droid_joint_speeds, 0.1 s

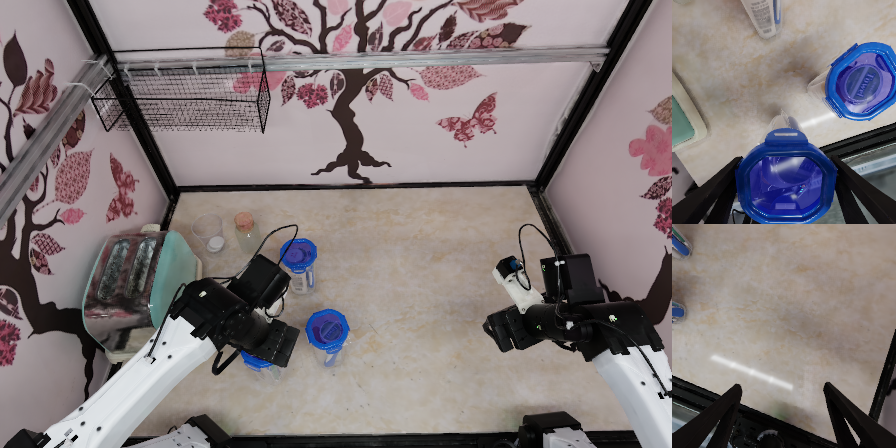R joints 5 50 53 -65 -8 -15, 202 -263 188, 45 18 -87, 36 -93 0, 83. L joints -36 64 63 -76 -5 -14, 172 195 187, 24 -7 -97, -37 -93 -2, 88. Camera -125 51 882, 64 1 -77, -1 -100 -2

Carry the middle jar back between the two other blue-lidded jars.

[0.00, 0.00, 0.00, 0.00, 0.00, 0.00, 0.10, 0.48, 0.41, 0.27, 0.11, 0.09, 0.37, 0.16]
